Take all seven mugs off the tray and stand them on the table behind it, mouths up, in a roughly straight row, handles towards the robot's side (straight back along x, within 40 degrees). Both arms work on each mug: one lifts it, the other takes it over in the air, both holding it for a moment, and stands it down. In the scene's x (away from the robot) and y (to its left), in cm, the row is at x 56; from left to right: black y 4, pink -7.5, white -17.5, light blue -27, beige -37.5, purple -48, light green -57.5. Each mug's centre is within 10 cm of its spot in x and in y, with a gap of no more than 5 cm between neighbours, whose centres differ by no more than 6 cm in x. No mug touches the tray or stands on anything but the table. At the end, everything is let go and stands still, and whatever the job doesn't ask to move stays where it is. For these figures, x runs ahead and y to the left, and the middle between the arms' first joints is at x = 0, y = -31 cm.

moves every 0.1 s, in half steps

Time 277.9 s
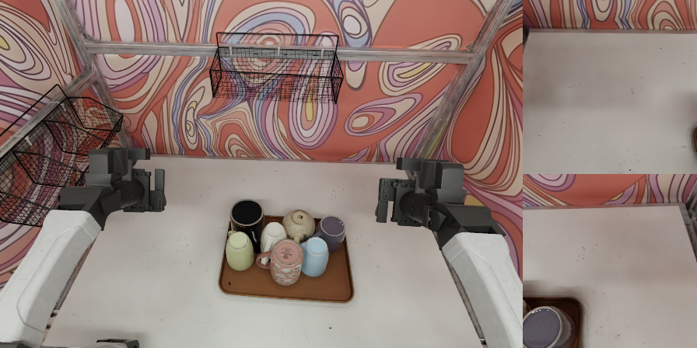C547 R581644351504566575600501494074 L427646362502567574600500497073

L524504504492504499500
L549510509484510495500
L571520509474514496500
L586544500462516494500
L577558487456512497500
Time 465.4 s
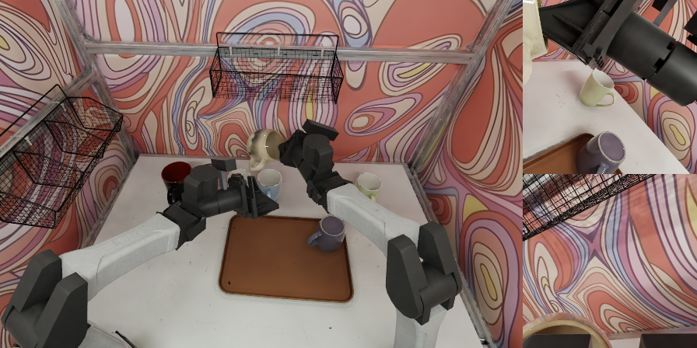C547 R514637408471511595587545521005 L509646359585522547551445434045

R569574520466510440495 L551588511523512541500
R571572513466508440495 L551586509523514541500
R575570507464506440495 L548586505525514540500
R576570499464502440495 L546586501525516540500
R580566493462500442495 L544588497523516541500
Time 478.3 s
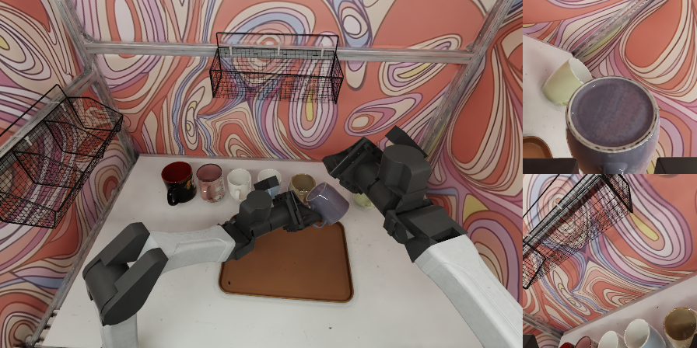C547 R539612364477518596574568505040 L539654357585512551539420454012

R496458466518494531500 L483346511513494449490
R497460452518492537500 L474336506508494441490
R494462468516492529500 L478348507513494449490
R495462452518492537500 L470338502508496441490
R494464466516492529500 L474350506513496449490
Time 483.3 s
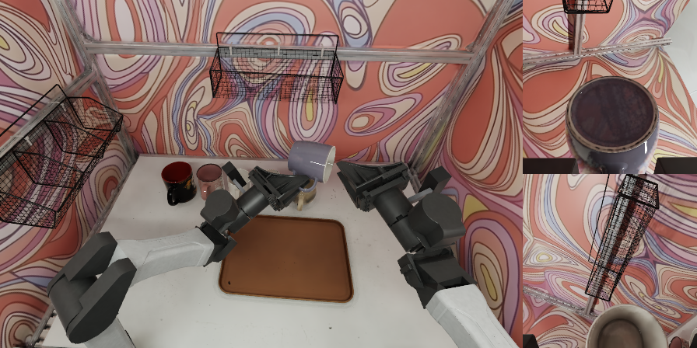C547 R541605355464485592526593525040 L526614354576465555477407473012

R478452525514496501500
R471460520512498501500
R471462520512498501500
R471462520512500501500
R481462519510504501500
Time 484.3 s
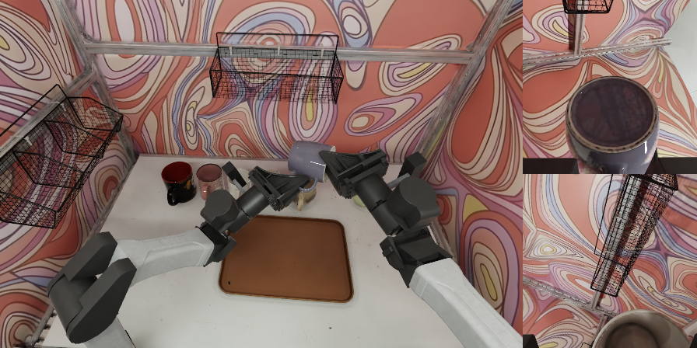C547 R532604361460483590524593528040 L526614354576465555477407473012

R493466516510508499500
R497466512510508499500
R501466508510508499500
R503466508510508499500
R503468508510508499500
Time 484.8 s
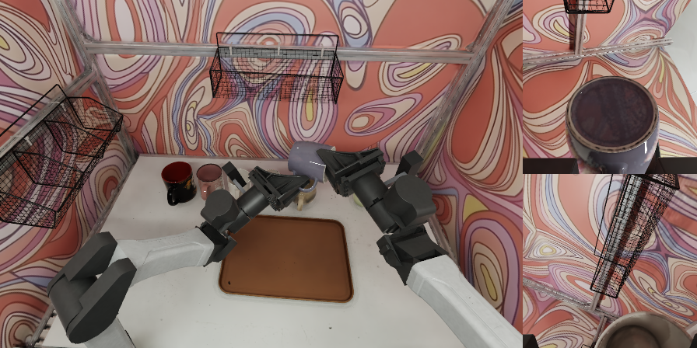C547 R531603362460483590524593528040 L526614354576465555477407473012

R502468506510506499500
R502472504508506499500
R502484504504504500500
R500496504
R500504504
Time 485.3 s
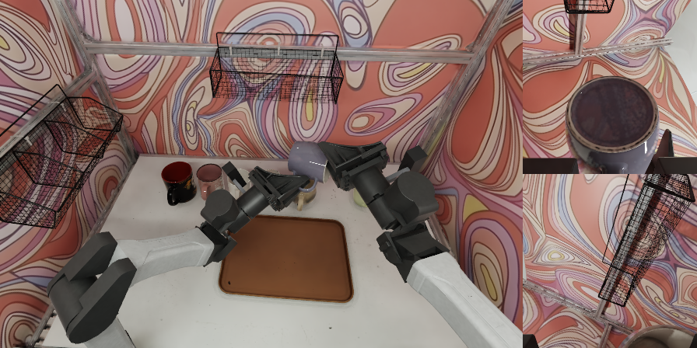C547 R531599362463479590525591532040 L526614354576465555477407473012

R500506502
hold
hold
hold
R500502498500498500460
R500502498500498500460
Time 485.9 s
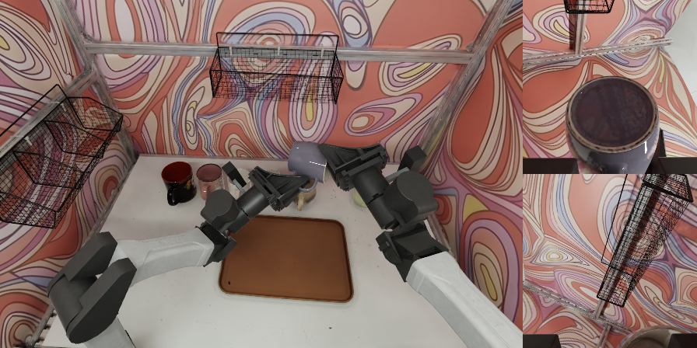C547 R531599363463479591525592531016 L526614354576465555477407473012

R500502498500498500475
R500500498500500500494
R500500498500500500494
R500500498500500500494
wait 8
L500502500498500502521
L500502500498500500521
L500502500498500500519
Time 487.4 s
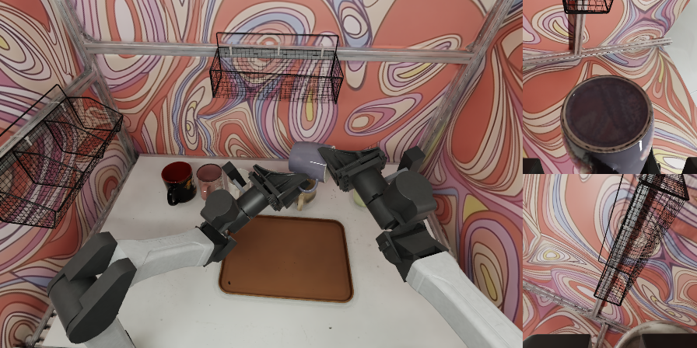C547 R531601363463481591526592530006 L526614354576465555477407472033

R500494498502500502495
R500492498504498504495
R500490498504498504495
R500492498
R500492498
R500492498 L486504495
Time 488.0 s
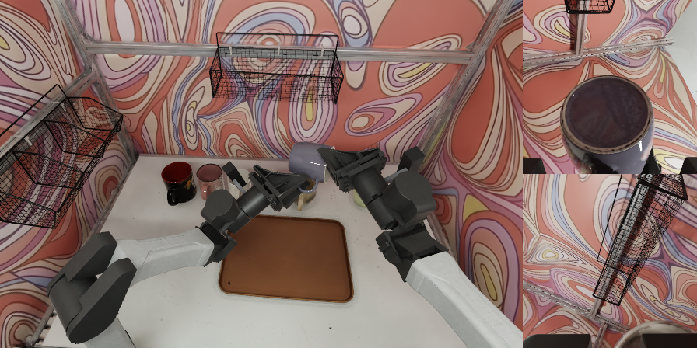C547 R531601363463481591526592530006 L526614354576466555477406473031

R500492498 L471510488
R502492498 L455518481
R502490498 L444520478
R503498518499506492495 L451516483
R504510536495510484495 L465514484
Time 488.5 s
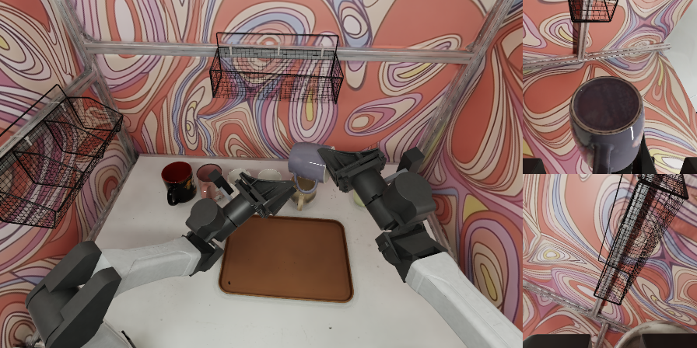C547 R531601363463481591526592530006 L518616351575465557477406473031

R508524562488514473495 L483512489
R513534579484520465495 L494516494
R514526563486518471495 L498518500
R524536563484520467495 L498520502
R528544568481522461495 L498522502498502506500
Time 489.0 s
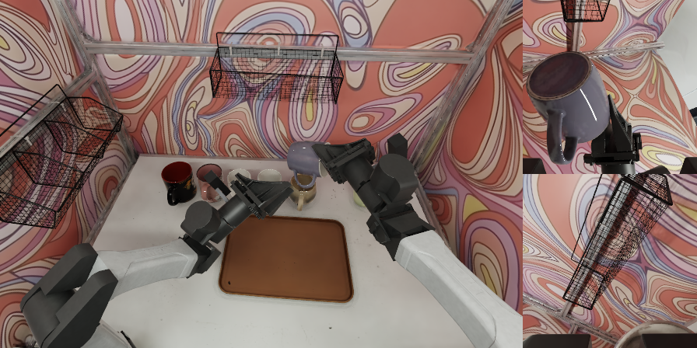C547 R530607374465493594542588522006 L516616350575464555476407472031

R526534558484520467495 L500520502
R530546560482520463495 L502514502
R534556560477520457495 L502510500
R531542550482516465495 L502508502
R535550552479516461495 L502508504
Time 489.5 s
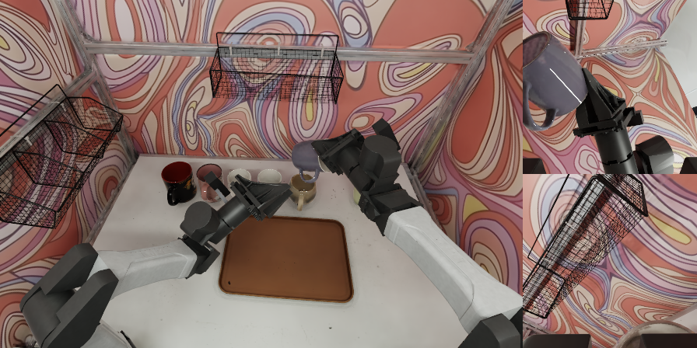C547 R533615384473507596560580511006 L516617350576465555476407472031

R539558552477516457495 L502506504
R542564559475516452495 L502506504
R548574559473516448495 L502506504
R553582551468514446495 L502506504
R555586545466512444495 L502504504
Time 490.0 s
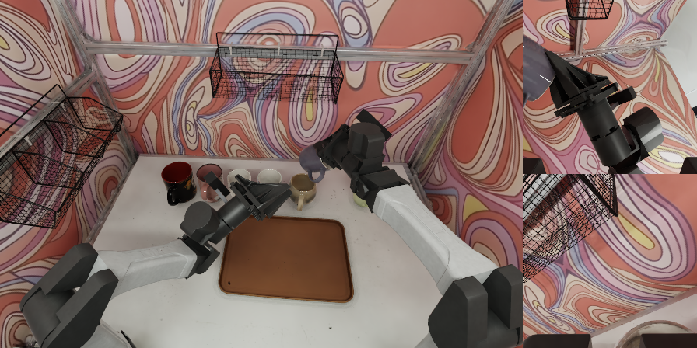C547 R537626396482524595578563498006 L516617350576465555476407472031

R556584536466508442495 L502504502
R558584530466506442495 L502504504
R560584524464504442495 L502504502
R561586520462504442495 L502504502
R561582512462502444495 L502504502
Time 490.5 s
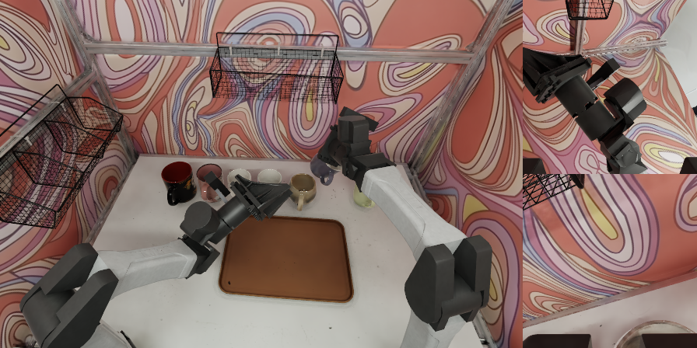C547 R543639404493543590592538489006 L516617350576465555476407472031

R560576504465502448495 L502504502
R556564496467500454495 L502504502
R552554493471500460495 L502504502
R548544491474500464495 L502504502
R544538491476500467495
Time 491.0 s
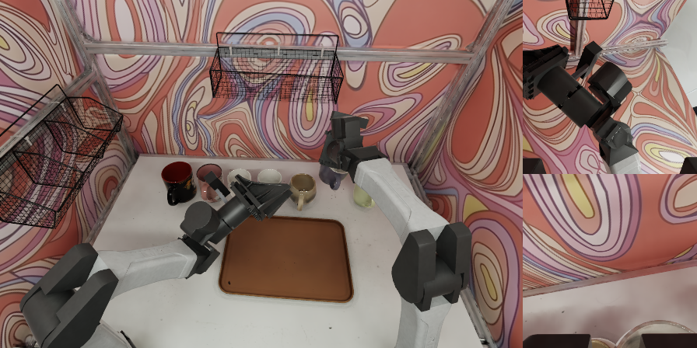C547 R548649406501554584597518487006 L516617350576465555477407472031

R542534491478500471495
R539534489480500473495
R537530488480502477495
R537528488480502477495
R535528490480502477495
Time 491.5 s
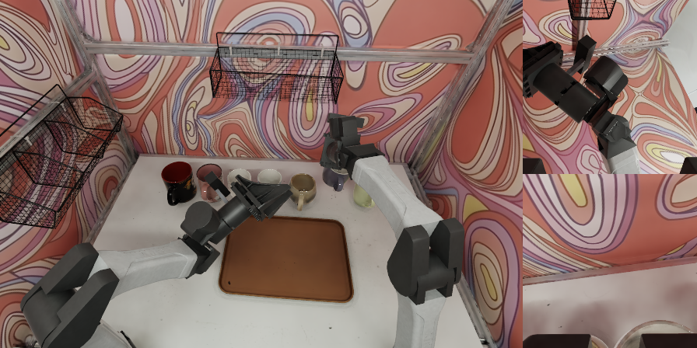C547 R550652406504558581599511488006 L516618350576466555477406473031

R537526490482500477495
R535524488483502479495
R533520486485502481495
R529516486487502483495
R527514486487502485495
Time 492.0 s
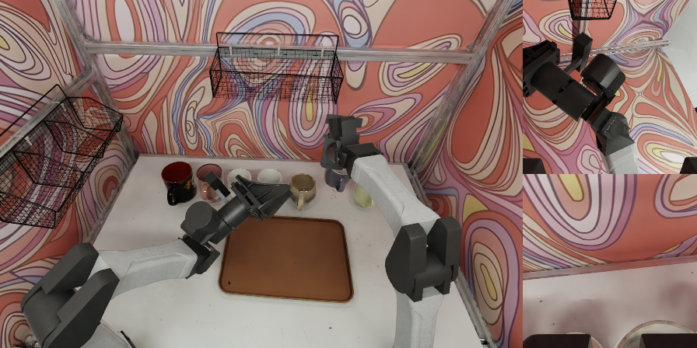C547 R552653407505560580599507488006 L516618350576466555477406473031

R527514486487502485495
R525514486487502487495
R523514486489502489495
R519514487489502491495
R511512489492502495495
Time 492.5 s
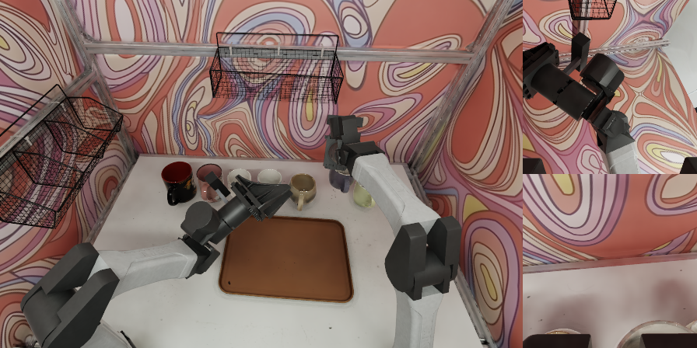C547 R555654405509562578599501487006 L516618350576466555477406473031

R504508494494500496495
R498504498
hold
R496496502
R496496502
